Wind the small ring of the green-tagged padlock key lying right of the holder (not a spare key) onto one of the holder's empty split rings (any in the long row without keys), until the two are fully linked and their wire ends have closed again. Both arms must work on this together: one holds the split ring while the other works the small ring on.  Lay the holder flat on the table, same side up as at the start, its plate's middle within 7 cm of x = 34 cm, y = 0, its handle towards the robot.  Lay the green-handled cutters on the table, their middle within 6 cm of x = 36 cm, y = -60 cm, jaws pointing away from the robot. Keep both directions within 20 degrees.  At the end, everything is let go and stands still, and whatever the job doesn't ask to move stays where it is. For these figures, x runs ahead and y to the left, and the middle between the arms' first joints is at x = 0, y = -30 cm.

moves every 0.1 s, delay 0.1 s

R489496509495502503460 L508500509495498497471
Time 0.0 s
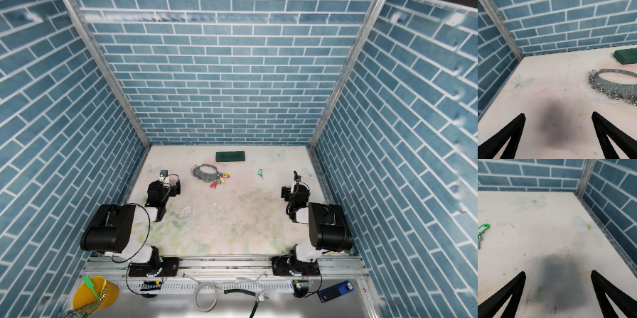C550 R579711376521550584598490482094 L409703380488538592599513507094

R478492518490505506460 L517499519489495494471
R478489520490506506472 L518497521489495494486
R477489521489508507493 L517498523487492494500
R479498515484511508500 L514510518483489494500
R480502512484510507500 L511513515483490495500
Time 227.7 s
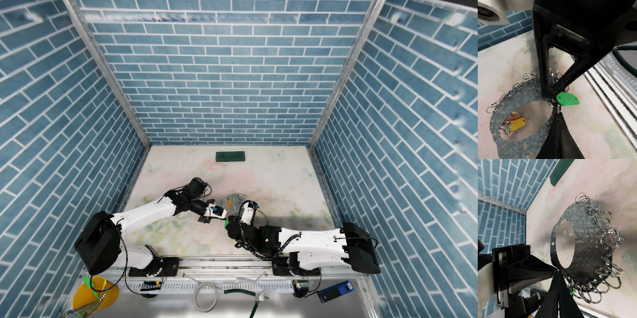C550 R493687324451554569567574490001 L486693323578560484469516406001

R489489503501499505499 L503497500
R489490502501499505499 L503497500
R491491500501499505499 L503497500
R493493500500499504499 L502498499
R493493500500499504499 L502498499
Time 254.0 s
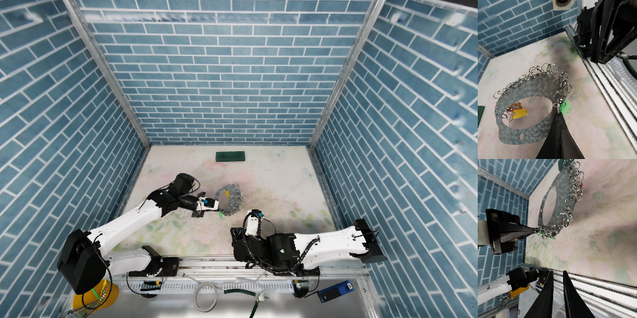C550 R497679307444559558574567503017 L478679329584554504489524403001

R506509471496473482509 L461514519493473506499
R507508471495473482506 L461515520493472505499
R507509470495473482509 L461515522494472504499
R508509471495473483506 L461515524495471504499
R508511471495473483509 L462514524496471504499
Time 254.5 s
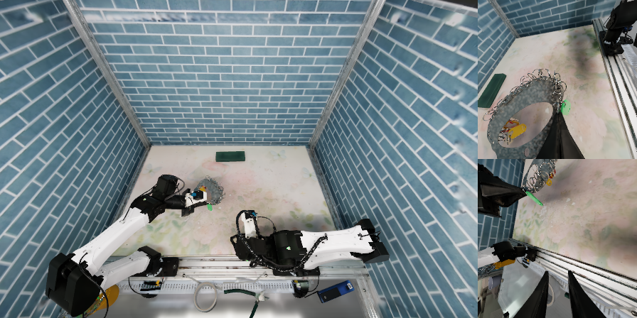C550 R499679298442572538581553525030 L464680336578556528520519404001

R509512472495474483506 L463512525497472504499
R509513471495474483509 L462511526498471503499
R510514472495474482506 L461511528498471503499
R511515472495474482500 L460511527498470503499
R511515472494474483500 L459510527499470503499
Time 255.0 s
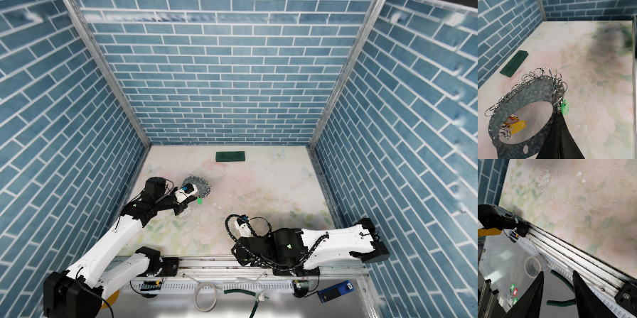C550 R501681290448584518579539547041 L452681343565558549549517415001

R512516472494474483500 L458510526500470503499
R513517472494474483500 L457509526500470503499
R513517472494474483500 L456508526500470503499
R514518472494474484500 L455507526500469502499
R514518472494474484500 L454508526501469502499
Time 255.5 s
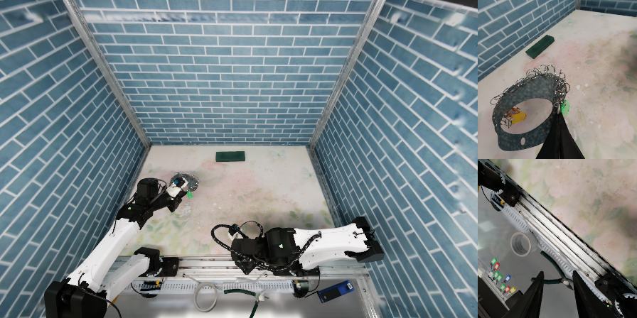C550 R504686282463593502569527568041 L439682350546559566574516434001

R515519471493474484500 L453507525501469503499
R515519471493474484500 L454507524501470503499
R516518471493475484500 L456506522501472503499
R514514477494481488500 L465507518501478503499
R514513479494483488500 L469507516501481503499
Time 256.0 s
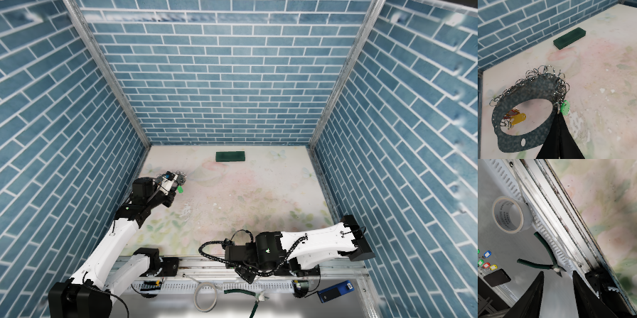C550 R508692275480598490550519584041 L426682356525560576589516458001

R514512481495484488500 L472507514501483503499
R514513480495484488500 L473507513501484503499
R512510484495488490500 L477507511500487503499
R512509486495490491500 L479507510500488503499
R511508487495490491500 L481507509500489503499
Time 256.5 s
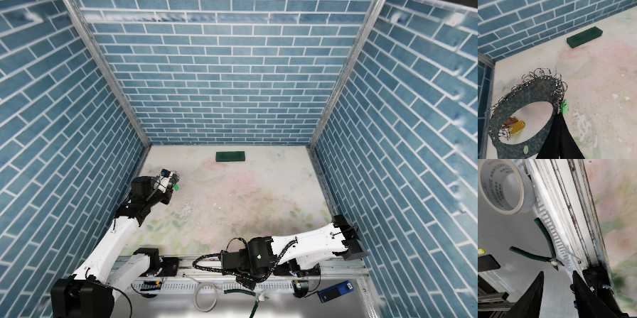C550 R509695271490598486538517591041 L422683359518560578593515468001

R512509486496490490500 L481505509501489504499
R512509486496489489500 L481504509502490504499
R512508487496491491500 L482504509502490504499
R512507489496492491500 L482506508501491503499
R513507489495493491500 L482507508501491503499
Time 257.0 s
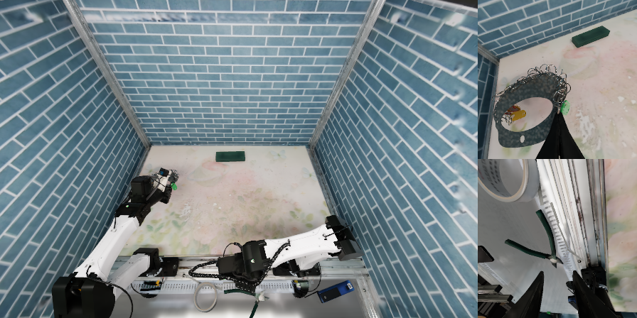C550 R510697268498599484529516594041 L420683360514560579595515472001

R512506490496495491500 L483507507500491503499
R511505491496496492500 L486507506500492504499
R510503492496498494500 L487507506500493504499
R510503493497498494500 L488506505501494504499
R510503493497499494500 L489506505501494503499
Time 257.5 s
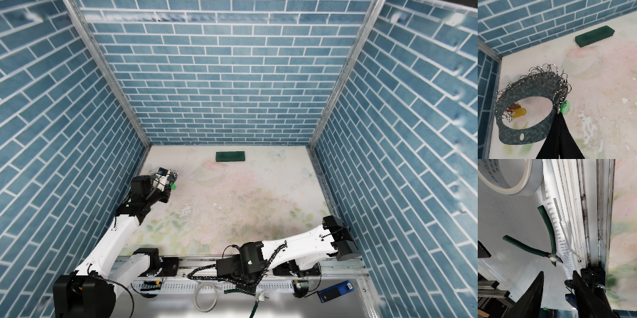C550 R511698267501599483526516595041 L418684360512560579595515474001

R510503493497499494500 L489505505501494503499
R509502495497500495500 L490505504500495503499
R506502497498500496500 L492503503500496502499
R504502498 L495501502501497502499
R503502499 L497501500
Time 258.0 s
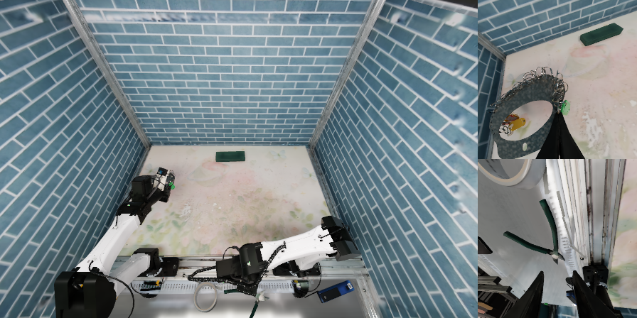C550 R512699265505598480525518595041 L416685362507560580596518479001

hold
hold
hold
hold
hold
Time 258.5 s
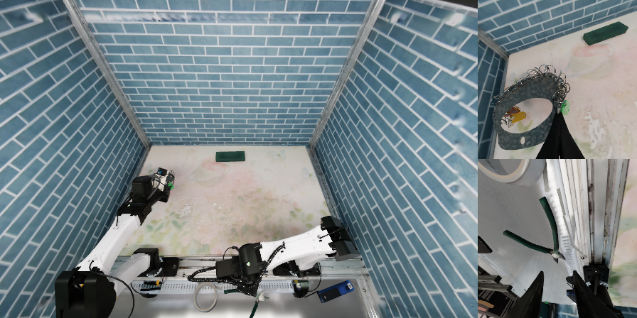C550 R512699265505598480525518595041 L415685362505560580596519480001

hold
hold
hold
hold
hold
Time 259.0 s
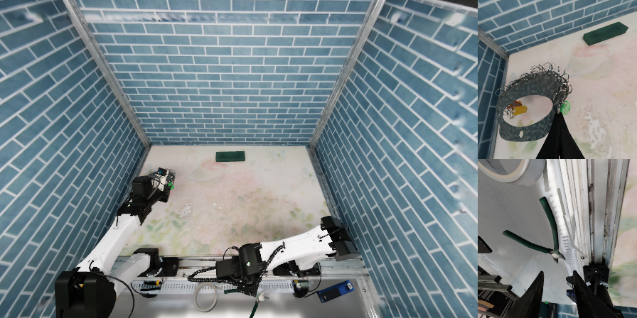C550 R513699265505598480525518595041 L415685362505559580596519480001

hold
hold
hold
hold
hold
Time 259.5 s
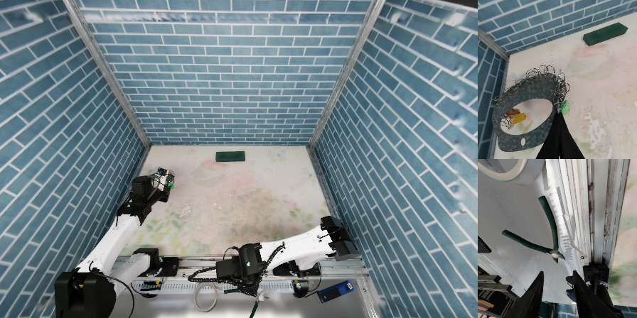C550 R513699265506598480525518595041 L415685362505559580596519480001

hold
hold
hold
hold
hold
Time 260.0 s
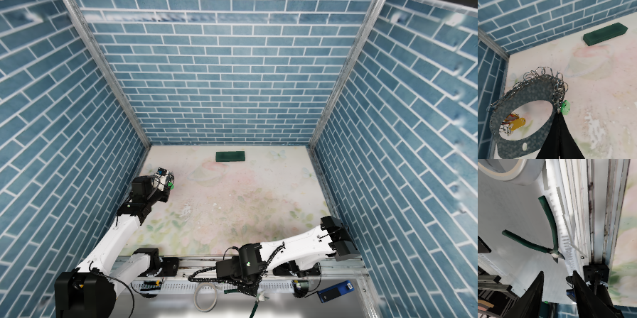C550 R513699265506598480525518595041 L415685362505559580596519480001

hold
hold
hold
hold
hold
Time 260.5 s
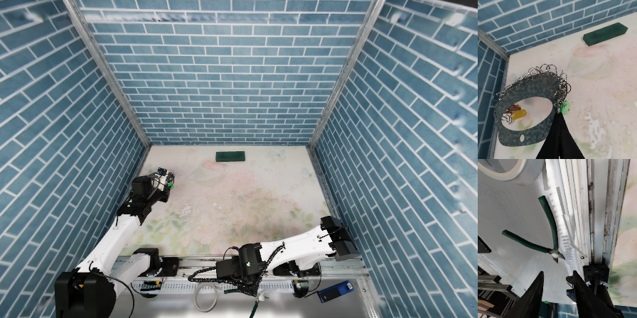C550 R513699265506598480525518595041 L415685362505559580596519480001

hold
hold
hold
hold
hold
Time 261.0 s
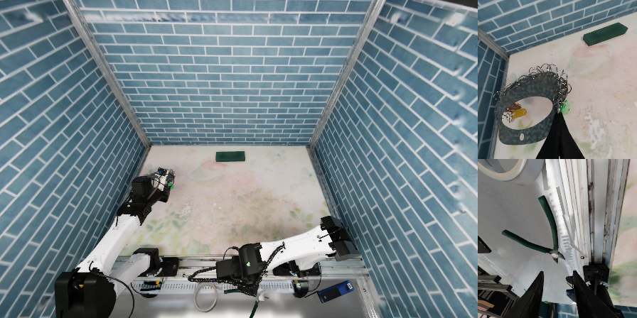C550 R513699265506598480525518595041 L415685362505559580596519480001

hold
hold
hold
hold
hold
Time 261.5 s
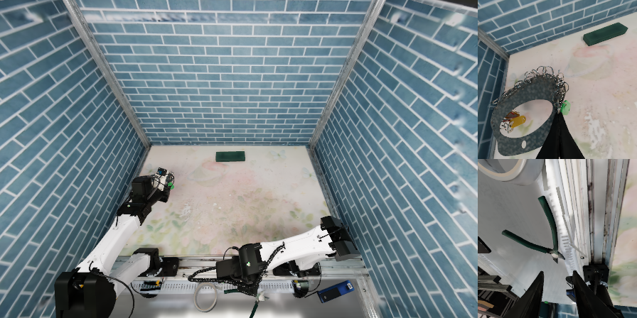C550 R513699265506598480525518595041 L415685362505559580596519480001

hold
hold
hold
hold
hold
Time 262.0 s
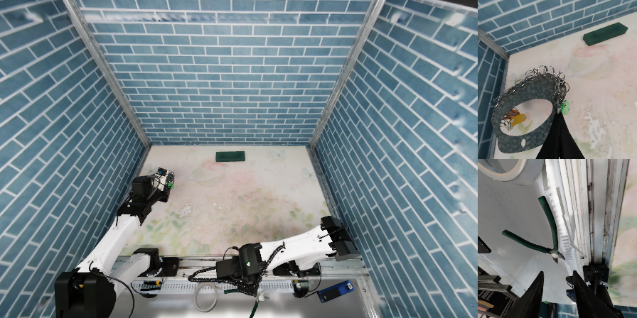C550 R513699265506598480525518595041 L415685362505559580596519480001

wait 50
L506506501
L511512501500501500499
L516517501
L515519502
L513519504
L511518505502497500499
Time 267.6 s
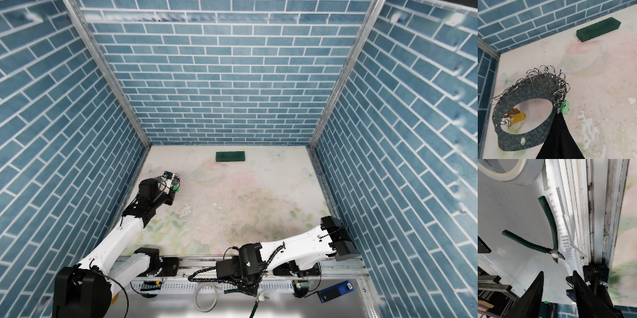C550 R513699265506598480525518595041 L422692360509561579595518475001

L510517506502496500499
L510516506502496500499
R500504499501500500490 L510517506503496500499
R501509497501501499490 L510520504502496500499
R502514495502501499494 L509522503501496500499
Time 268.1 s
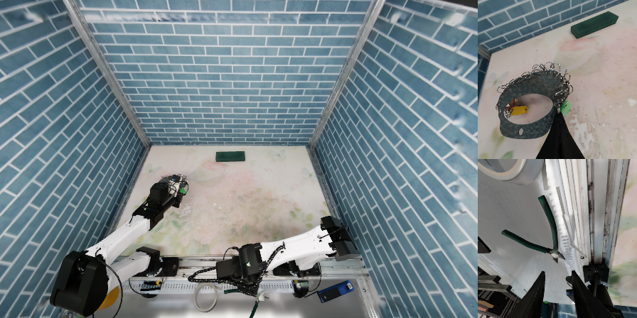C550 R514700265507598481525517595032 L428699361509560579595519475001

R500516495502502499500 L509521503501495500499
R498516494503502500500 L507520503502495499499
R497517495503502500500 L507520502502495499499
R497518495503502499500 L505521502502495499499
R498519495503503499500 L506522501502496500499
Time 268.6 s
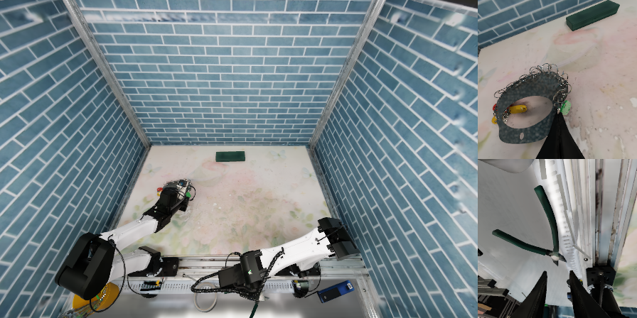C550 R515705263508598484526514596032 L433707361509560579595519475001

R497519495503503499500 L501521500501496500499
R498519495503503499500 L496517499501496501499
R497519495503503499500 L492512500502496501499
R498519495503502499500 L491513499501497502499
R497514496503502500500 L492513498500497502499
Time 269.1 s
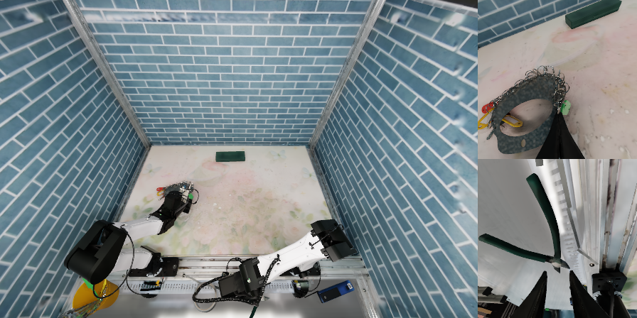C550 R516711260510599486528511595032 L434712362508557582595520477001

R496509498 L492515497499498503499
R496505500 L490517496498498504499
R497504501 L490517495497498504499
R498504501 L489518494497498504499
R498504501 L489519494497498505499
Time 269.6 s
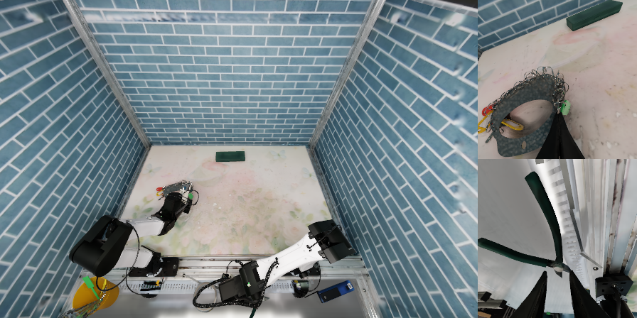C550 R516712260508599487529510595032 L434713362507555584595523477001

R499504501 L489519494497498505499
R499503500 L489519495497497505499
L487520494497497505499
L488519493496497505499
L490515493496498504499
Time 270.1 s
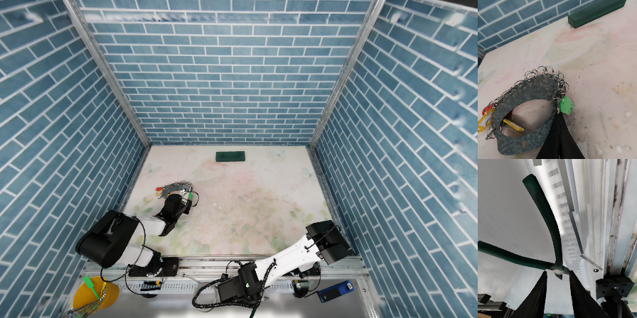C550 R515713260509599488529509595032 L432717362504554584594527478001

L492510495497498503499
L493509496498498502499
L493509496498498502499
L493509496497498502499
L494508496497498502499
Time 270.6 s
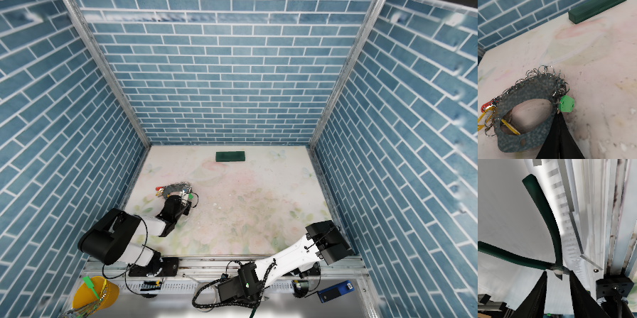C550 R515713260509599488529509595032 L431717362504554584594527478001

L495506497498498502499
L496506497498499502499
L498504498
L499502498
L500502499
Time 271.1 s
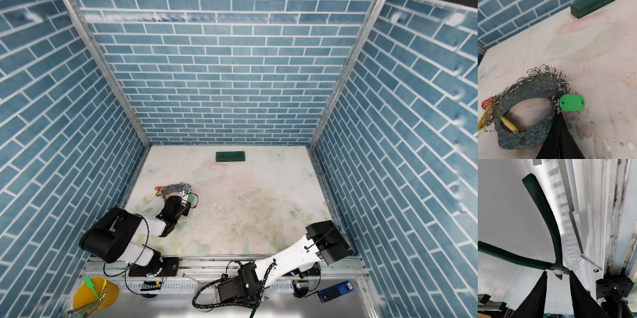C550 R515713260509599488529509595032 L430718361502555583593529479001

L500502499
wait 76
R500505500499499499500 L500501500
R501510500 L500502500501500501499
R501514501498499499500 L499503500
R500514501498498500500 L499503500
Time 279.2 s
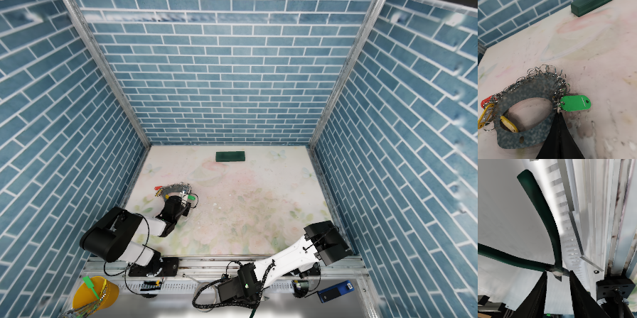C550 R516716260511599489529508595032 L430719361501555583593529479001

R497511499497498501500 L499504499500500502499
R496510498497498501500 L499505499500500503499
R497509498497499501500 L499506498501500503499
R498509498 L498507498501499504499
R498509498 L497506498501499503499
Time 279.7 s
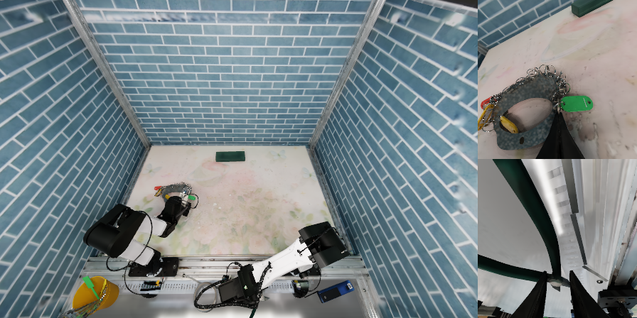C550 R517720260511599488527508596032 L430720361500554584593531480001

R498506498498500501468 L498505499500499503514
R498503498498500501468 L498504498500500502510
R498501498498500500487 L499502499500500501507
R498501499498500500488 L500496503
R498501499498500500488 L500495504
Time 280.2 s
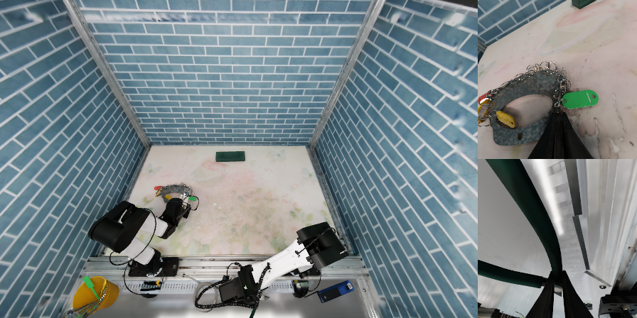C550 R517721260511599488527509596012 L429722360499556583593532480011

R498501499498500500488 L500495504
R499501499 L500495504
R499501499 L501495504
L501495504
L500496504
L500496503
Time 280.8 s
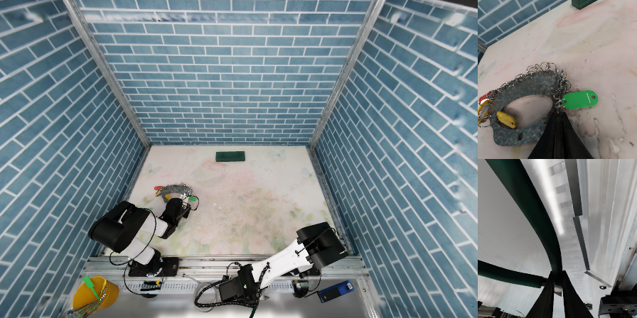C550 R516721260511599487527510596012 L429722360499555583592532479011

L501497502
L501498502
L500499501
L499499501
hold
R499491499 L500491494
R498481500 L500483486
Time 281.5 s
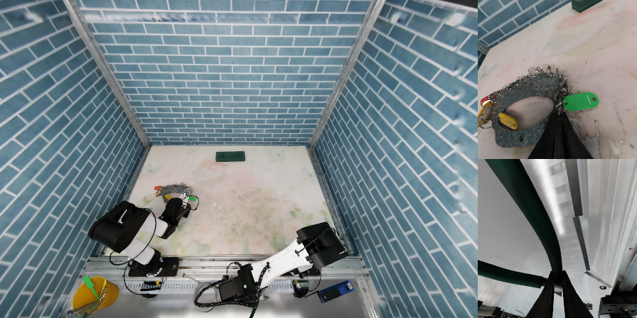C550 R516721260511598486527510596012 L429721361499554584592533480011

R497471501 L500475480
R495462501 L497478475
R493456503 L494489471493499503500
R495453505 L492496469489498504500
R496453508 L492495471489498504500
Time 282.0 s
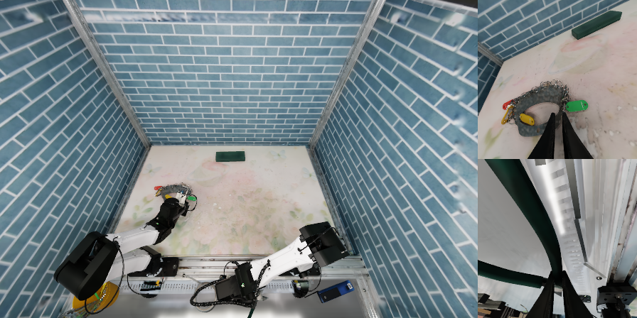C550 R513714259510598485527511596012 L431705356502546589593533481011

R498454509 L493490474490498503500
R501464508 L494495481491498502500
R505474506 L494504486492498503500
R507481504 L494512490492498503500
R506483503 L496510493494498502500
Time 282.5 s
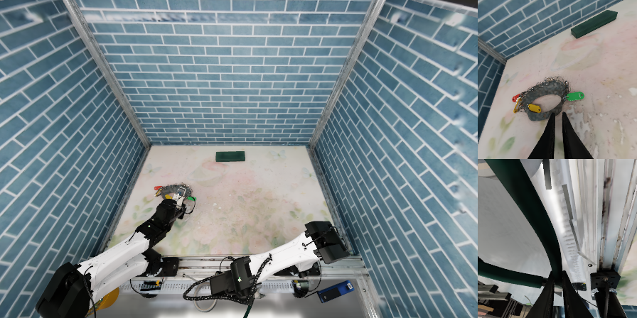C550 R511707261512598485527511596012 L430701351500551586592534480011

R503483503 L498506495496499500500
R502483503 L499504496497499500500
R502485502 L499501498
R501490502
R502496502 L500497501
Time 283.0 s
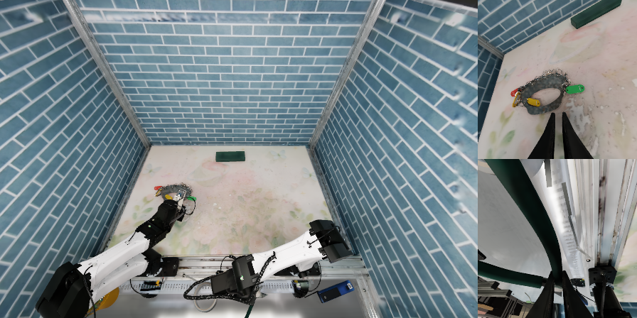C550 R512702261510598485527512596012 L429703349498555584592534480011

R501500502 L500497501
L500498501
R498501501
R498501501
R498500500
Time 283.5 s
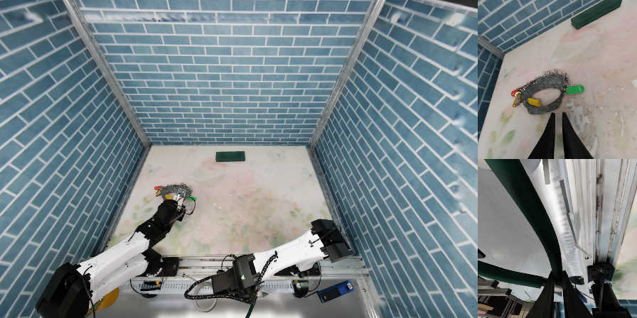C550 R513702262511598486527511596012 L429703349498554584592534480011

hold
hold
hold
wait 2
R489498511500498500490
R480495521500495500490
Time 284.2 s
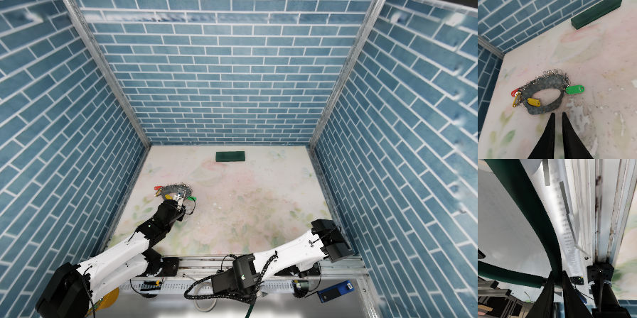C550 R512702262510598486527511596012 L429703349498554584592534480011

R472492530500493500490
R482496522501492499490
R489497525501489498490
R493497529501487497490
R489495537500487496490
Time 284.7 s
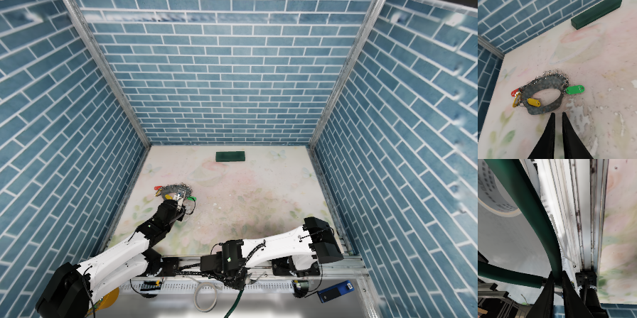C550 R501699273508599487522511597012 L429703350498554584592534480011

R492497528500489497490
R496498528500487497490
R500498531500486496490
R498497538499485496490
R499499530500489496490
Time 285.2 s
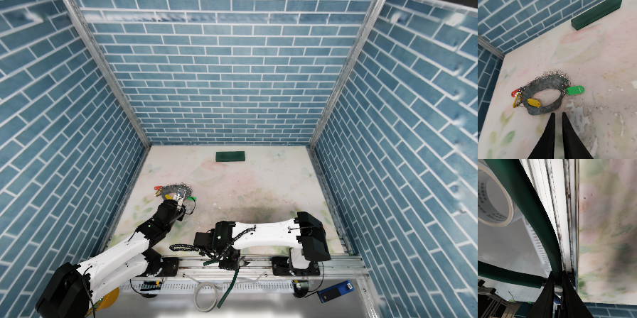C550 R495696287509599488512511599012 L429703350499554584592534480011

R503500529500487496490
R506500530499486495490
R505499538499485495490
R506501530499488496490
R508502529499487496490
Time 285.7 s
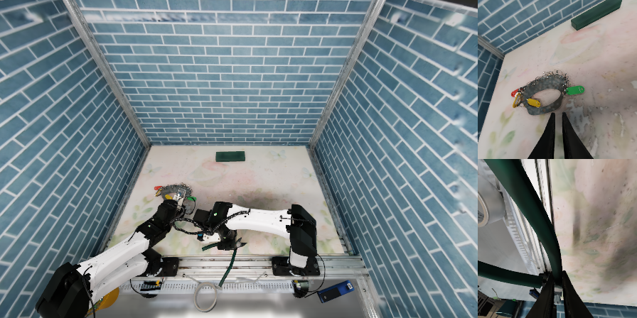C550 R493696303510599491502509600012 L429703350499554584592534480011

R511502530498485495490
R509501537498484495490
R510502530499488495490
R513502528499487495490
R516502529498486495490
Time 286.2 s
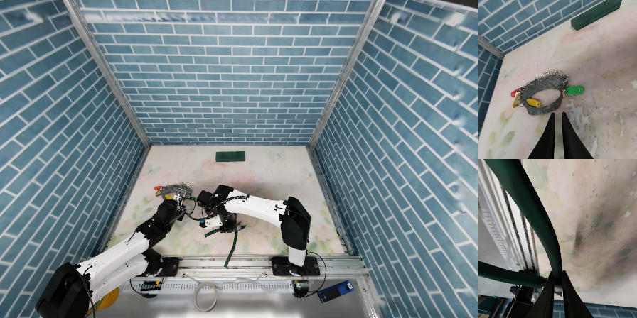C550 R494695316511599493490508599012 L429703350499554584592534480011

R516502535497485495490
R515504528498488495490
R518505526498487495490
R520505526497486495490
R521504533497485495490
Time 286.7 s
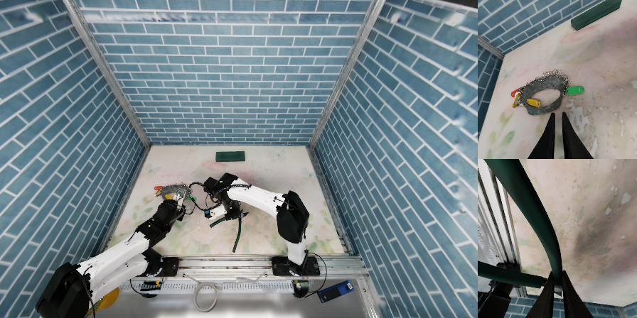C550 R497695329512599495477508597012 L429703350499554584592534480011

R519504526497488495490
R522505524497487495490
R525506523497486495490
R527506529497485496490
R523506523497489496490
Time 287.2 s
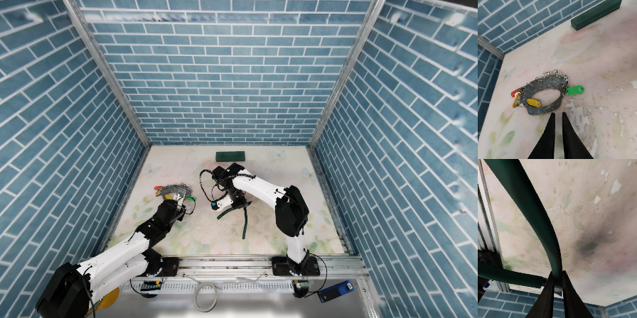C550 R504696343514599496467509594012 L429703350499554584592534480011

R524507523498488496490
R525508522498487496490
R530509527498486497490
R525509521497489496490
R527510520497489496490
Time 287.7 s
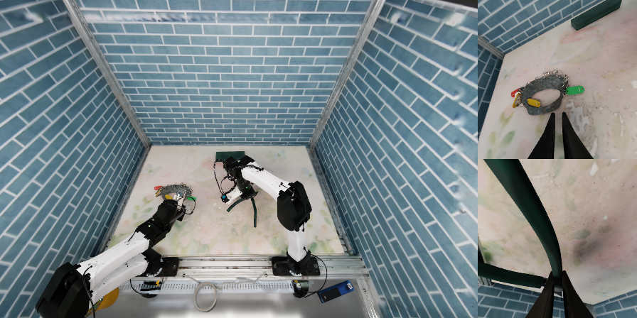C550 R514697355515599498458508590012 L429703350499554584592534480011

R528511519497488496490
R532511523497487497490
R527510517497490497490
R529514516497489496490
R530516516497488496490
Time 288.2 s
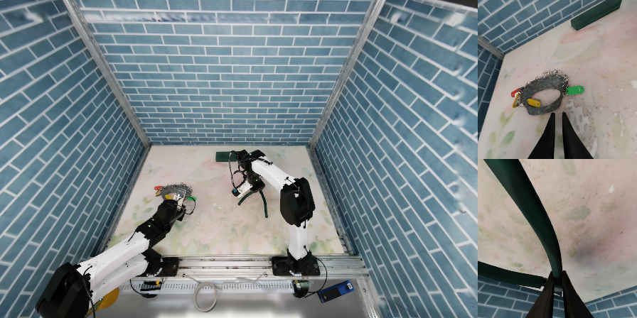C550 R524699364515599500450507586012 L429703350499554584592534480011

R534519519497488497490
R529519512496491496490
R530523509495491496490
R531527508495490496490
R535531510495489496490
